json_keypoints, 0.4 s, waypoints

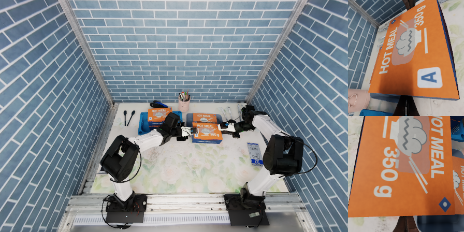R 349 -237 145, 18 64 -75, 97 3 26, 0. L 352 -45 156, 34 -79 -51, -85 -3 -53, 0. Camera -131 69 876, 64 -1 -76, -1 -100 1
{"right": {"points": [327.3, -313.6, 234.8, 339.5, -236.9, 142.8, 358.8, -236.3, 148.0]}, "left": {"points": [310.3, 50.3, 216.8, 343.1, -44.8, 150.6, 360.0, -44.2, 161.1]}}

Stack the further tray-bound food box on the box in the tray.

{"right": {"points": [380.8, -325.7, 230.6, 394.8, -243.0, 144.1, 414.1, -243.4, 149.2]}, "left": {"points": [370.1, 39.1, 199.1, 392.4, -56.4, 129.3, 409.8, -57.4, 139.0]}}
